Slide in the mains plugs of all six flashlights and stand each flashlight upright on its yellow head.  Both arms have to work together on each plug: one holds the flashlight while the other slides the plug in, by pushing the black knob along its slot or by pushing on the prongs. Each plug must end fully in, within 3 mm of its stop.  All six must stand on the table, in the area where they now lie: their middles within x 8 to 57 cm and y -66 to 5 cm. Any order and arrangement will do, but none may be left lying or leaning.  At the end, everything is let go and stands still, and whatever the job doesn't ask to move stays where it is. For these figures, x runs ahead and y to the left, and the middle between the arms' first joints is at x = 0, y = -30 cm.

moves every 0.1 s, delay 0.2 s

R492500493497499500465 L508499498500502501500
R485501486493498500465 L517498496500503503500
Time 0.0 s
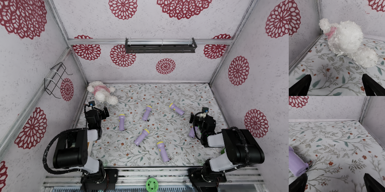C550 R594701375511535593599498489094 L417692382479533592597493525094

R475501476489496500481 L527496492500505504500
R473503470486497499500 L532492490500506506500
R472512464482498499500 L531488489501505507500
R485519471482500498500 L519491492501502506500
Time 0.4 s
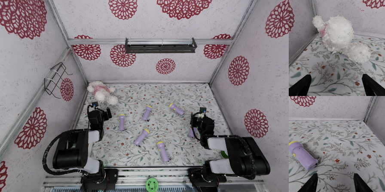C550 R586697370505538593600498496059 L425692380485534593598495518094

R487521470481501498500 L518495491500502506500
R485518469480501497500 L521496490499503507500
R475509467482499498500 L527494488499504508500
R484501478487501499500 L520493492500503506500
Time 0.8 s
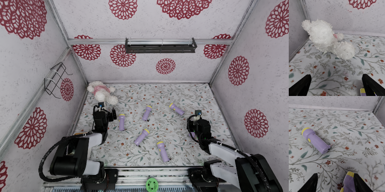C550 R577702360501553585600496502059 L434691378488534594599500512094

R488503476486503498500 L518494492500502506500
R486505473485503497500 L520497490500502507500
R477502468484500497500 L527495488500504508500
R486498477489502498500 L519494491500502506500
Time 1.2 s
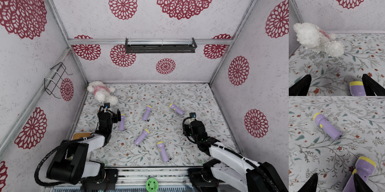C550 R570702354498562578600496506059 L442689376493533594600504506094

R489499476488503498500 L515494492500501506500
R487500473487503497500 L516494493500502507500
R477498469486501497500 L522492492501503508500
R486498478489502498500 L517491495502503506500
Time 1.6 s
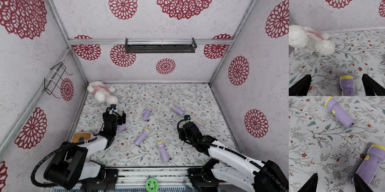C550 R561703344495574568599495512059 L452689372497534594600510499094

R489499477489503497500 L514489497502502506500
R487500474488503497500 L514487498502502506500
R476499469486500497500 L518485498503504506500
R485497478490501498500 L515485499503503504500
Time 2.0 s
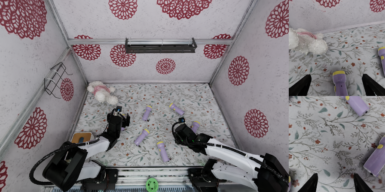C550 R553704336494582557598495517059 L458690370501536593598516493094

R486498477489502498500 L511486500503503505500
R483499473487501498500 L511486500503503505500
R473499467484498498500 L515485499503505506500
R482498476488500499500 L512485501503504504500
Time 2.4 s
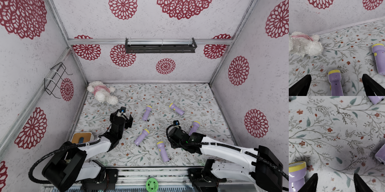C550 R545704328494588548598496520059 L463689368505536593597521487094

R485498476488500498500 L509485501503503504500
R486499476488500498500 L507486502503503504500
R482498475488499498500 L508486501503504504500
R484498477489499498500 L507486502503504504500
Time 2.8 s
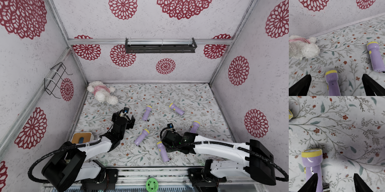C550 R537704321493593537597498524059 L467688367508536593595525482094

R489498481491500498500 L507486502503504503500
R495498487494501498500 L507486502503503502500
R496498489495501498500 L507487502503503501500
R496497491495501498500 L507487503503503501500
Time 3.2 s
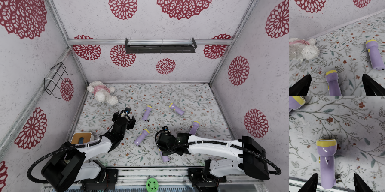C550 R532704316492595529597500526059 L467688367508537593594528480094

R495496491495500498500 L506486503503503500500
R495496492496500498500 L507486503503503500500
R496497491496499497500 L507486503503503500500
R496497491496499497500 L506486503503503500500
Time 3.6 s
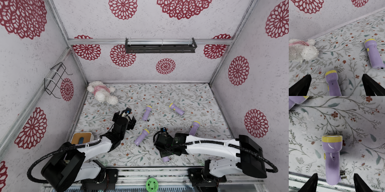C550 R530704313492596525597502526059 L468688367509537592593530478094

R498497493497500497500 L506487503503503500500
R500497495498500498500 L506487503503502499500
R502497497 L505487503503502499500
R503497498 L504488502503501499500
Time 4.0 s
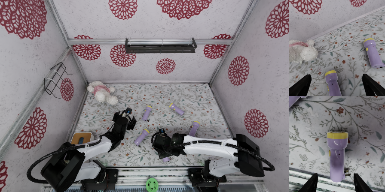C550 R527704311492597522596502527059 L469688367511537592592531477094

R503496498 L503492501
R503496499 L501497500
R502497499
R501498499
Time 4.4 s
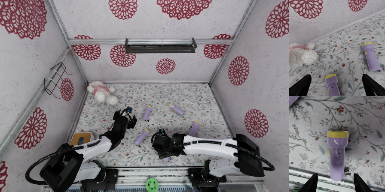C550 R528704311493597521596501527059 L470684367512535593592531476094

hold
hold
hold
hold
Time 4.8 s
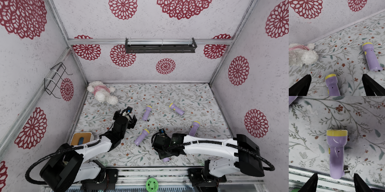C550 R528703310494598521596500527059 L470685367512535593592531476094

hold
R499514504
R498529507
R499543509
R500549510
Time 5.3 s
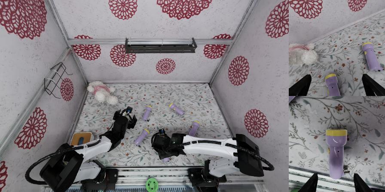C550 R528706311494598521596500527059 L470685367512535593592531476094

R497535509
R494523508501499504500
R493515507501498504500
R497511505
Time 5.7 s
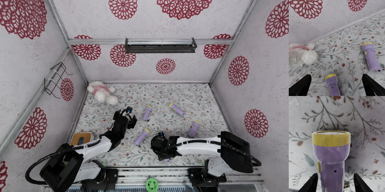C550 R528718312497598520596498526059 L470685367512535593592531476094

R501510502
R503507501
R505506500
R506506500
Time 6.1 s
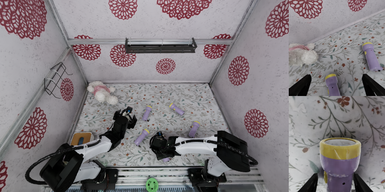C550 R526719313494598521596500527059 L470685367512535593592531476094

R506507500
R505505500500500499460
R502502500500500500460
R500494501500500500460
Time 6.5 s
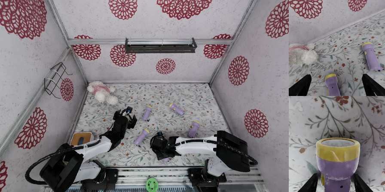C550 R528720313495598521596500527041 L470685367512535593592531476094

R499487502499500501466
R495475509497503502466
R489462516495506505466
R482453521494507507490
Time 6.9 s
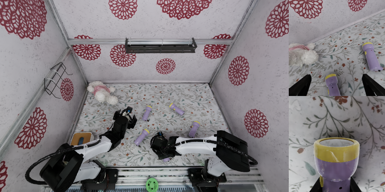C550 R528720314495598519596499527035 L470685367512535593592531476094

R486463513495504506490
R488469513492506505490
R489474516489508505490
R487475519489508505490
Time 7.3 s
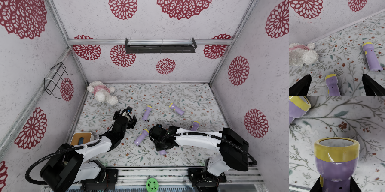C550 R523709321489598515598508519035 L470685367512535593592531476094

R482475522488510508490 L505498492500503501500
R481476520485511509490 L510495484500506503500
R482478519484512509490 L517492472499509505500
R483479517485512509490 L519494465498511508500
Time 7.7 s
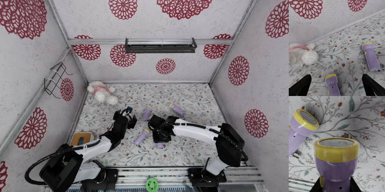C550 R518703329484599505599515506035 L471683366514534593592531475094

R485481511486510508490 L517499462496511510500
R486482508486510508490 L515503462495511512500
R486483508486511508490 L514504462494511513500
R487483508486511508490 L515502463495511514500
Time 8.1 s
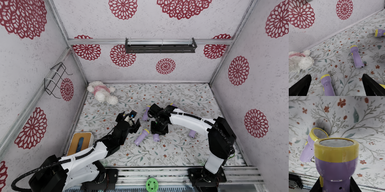C550 R514699336477597497597523494035 L479677356525532591587534464094

R487484508486512508490 L515499463496510513500
R487484507486512509490 L515498463497510513500
R488484506486512509490 L513499464497509513500
R488484505486512509490 L515501469497509513500
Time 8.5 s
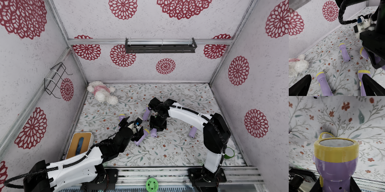C550 R511696341470595489594528480035 L486674343535537586577541451094

R489485504487511509490 L515502475497508512500
R489486503488510508490 L514504481497506510500
R490487501490509507490 L511506485497504509500
R490487501490509507490 L510509493498503507500
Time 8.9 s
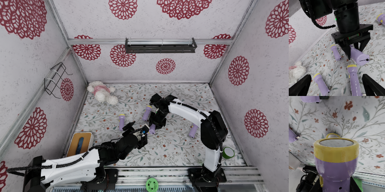C550 R509694344461590482588532465035 L494671331543542580564548440094

R491488501490509507490 L510510499498502505500
R491488502490508508490 L510510503499501504500
R491488502491507507490 L512507502499502503500
R491488502492507507490 L513502503500503501500
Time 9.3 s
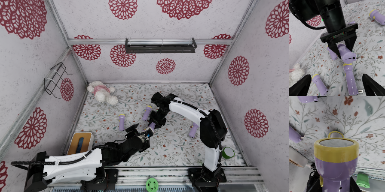C550 R508693345455587478584532455035 L497674329543546578559551437094

R491488501495505506490 L511499502
R491488501495505506490 L510500504
R492489501494505506490 L509502506
R493490502494506506490 L509504507
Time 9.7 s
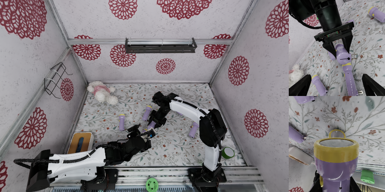C550 R507692345452584475581531450035 L498675330543547577558552437094

R493491502495504505490 L508503505
R493492501497503504490 L507502502
R494493499497502504490 L506501501
R494493499498501503490 L505502501
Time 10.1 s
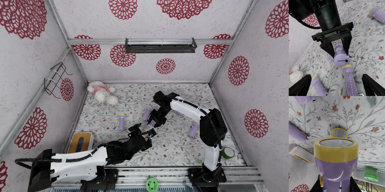C550 R507692346449582474578532445035 L500675331543546577558552437094

R495493499498501503490 L505502501
R496494499498501502490 L504502501
R496495500 L503502501
R497495501 L502500501
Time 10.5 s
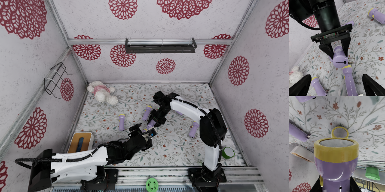C550 R506691345447581474577532444035 L500675331544546577557552436094

R498497501
hold
hold
hold
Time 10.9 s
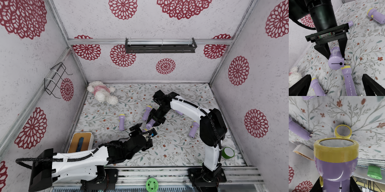C550 R505689346445580474576533444035 L501676331544547576557551436094

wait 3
L505505509499499499500
L511510518497499498500
L516514526497499498500
L520514527497500497500
L519507519499501496500
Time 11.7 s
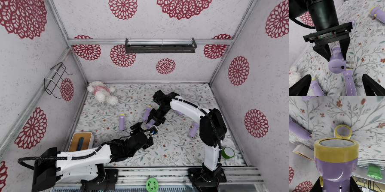C550 R505690346445580474576533443035 L502679337541549577559550436094

L516501512500502495500
L511496505501502496500
L506495502501502497500
L504497500501501498460
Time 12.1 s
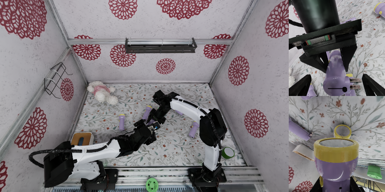C550 R505690346446580474576533443035 L506682342542550576559548435094

L502499500500501499460
L501500500500501500460
R501501499 L500500500500500500460
R501502499 L499500501500499500460
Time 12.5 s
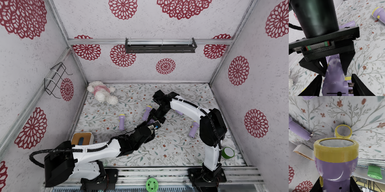C550 R505689346445580474576534444035 L507682342544549575559547434046

L500501499500500500464
L500501499500500500464
L500501499500500500464
hold
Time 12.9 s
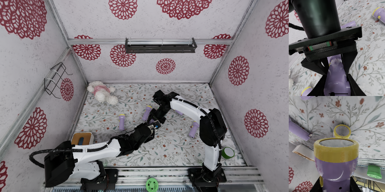C550 R505689346446580474576532443035 L507681342544549576560547435037

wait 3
R501501500500500500525
R501501500500500500525
R505495501500499500522
R509488502
R517476507 L498500499
R523465511 L497500498499501501490
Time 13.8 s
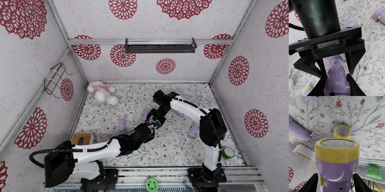C550 R506689346446580473576533444058 L507681342544549576560547435037

R519468509 L497500498
R511483499500500498500 L485496490496505504490
R503496490499501495500 L475491481493509507490
R500499490500501495500 L476490482493509506490
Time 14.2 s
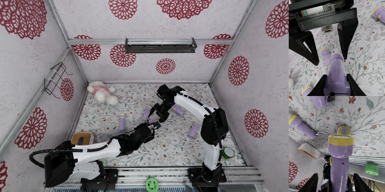C550 R510682351445580476575535444058 L507682342544550575559547434037

R494507488501502492500 L472493478491510508490
R489514487504504489500 L470500474488513511490
R488516489505505489500 L470500474488513512490
R486517491507506488500 L468498471488515511490
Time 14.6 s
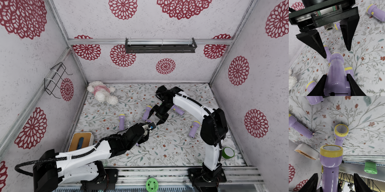C550 R509684347448582474577531444058 L499678337546556569552546428037

R485515495508508488500 L467501468487517512490
R489512498508508489500 L471504471488515511490
R488515498508508488500 L471509469487516511490
R489519498508509486500 L471513467485519512490
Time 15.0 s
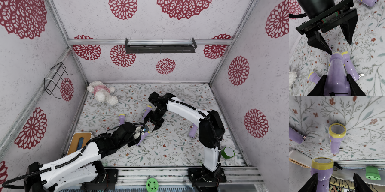C550 R503690342458588478580524445058 L489678331547567558540543419037

R493517500506508488500 L477511472487516510490
R492520499506508486500 L477512470487517510490
R492520500507509485500 L478514468486520510490
R494514504506508488500 L482509475488516507490
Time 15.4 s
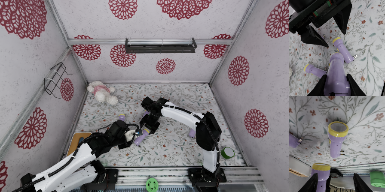C550 R498695338466593483580519444058 L480682325544578545526537411037

R493510503507507488500 L483510474487517507490
R494507505508507488500 L487509474487518507490
R496506505508507488500 L488508477488516506490
R499507502507507487500 L489508477487516507490
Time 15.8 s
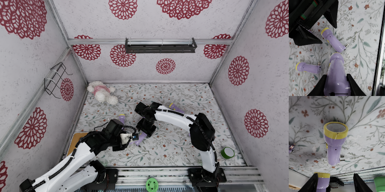C550 R494700337476597490580513441058 L472686320540586530510528405037

R501507501506507487500 L490507478487515506490
R502505503506507487500 L491505480488514505490
R504504504505506489500 L493502481490512504490
R505503503505506488500 L495501482489512504490
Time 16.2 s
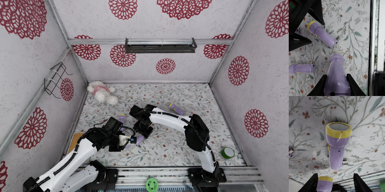C550 R491703335484599495579509439058 L468690317535592517496519402037

R506503503506506487500 L495500482488512504490
R505503502506506486500 L494501483487512505490
R507502502506505488500 L495500483488510504490
R509502502505505488500 L495500482488510504490
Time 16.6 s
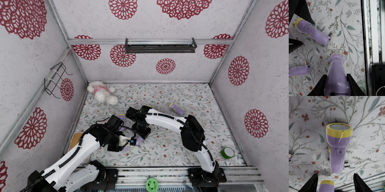C550 R490704335491600498578506437058 L467692316530595508487513402037

R510501503505506488500 L495498483489509503490
R508500504505505490500 L496497484490507502490
R509500503504504492500 L496497485491504501490
R510499503503503493500 L497495486493502500490
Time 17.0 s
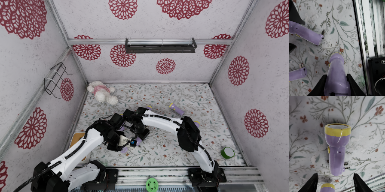C550 R490705335498600501576502435058 L466693315525597500477506403037

R509498504503503494500 L498495486493501499490
R508498504503502495500 L498495487493501499490
R506499503502502496500 L498495487493501499490
R505500502501501497500 L499496488494501499490
